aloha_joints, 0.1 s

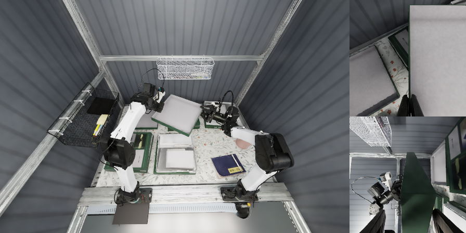R joints 7 103 57 47 -54 89, 446 -115 252, 48 87 1, 2 0 -100, 62. L joints -13 110 112 -53 10 12, 485 161 252, 56 -32 -77, -49 -87 0, 2. Camera -46 68 798, 63 0 -78, -1 -100 -1
[-0.230, 1.916, 1.955, -0.923, 0.179, 0.208, 0.02, 0.114, 1.789, 0.995, 0.813, -0.945, 1.552, 0.68]

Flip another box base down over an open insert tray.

[-0.231, 1.911, 1.956, -0.926, 0.175, 0.206, 0.00, 0.118, 1.791, 0.995, 0.806, -0.935, 1.554, 0.68]
